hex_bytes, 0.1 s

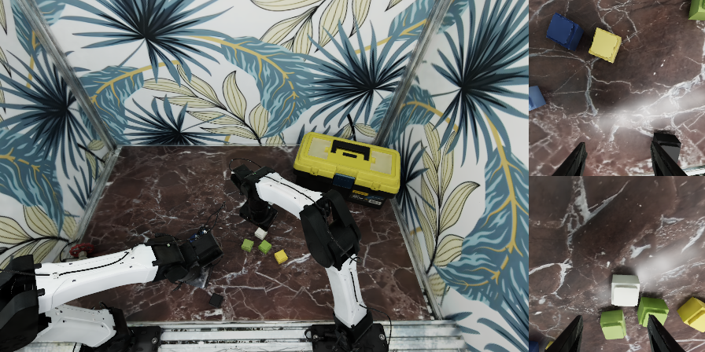R -12 815 449, -1 100 5, 85 3 -52, 57. L -186 799 283, 1 96 27, 96 7 -26, 60. Camera 881, 1 78 62, 100 -1 0

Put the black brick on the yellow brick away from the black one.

8047FB7F88008008006437C98628007DE7A981D5CC
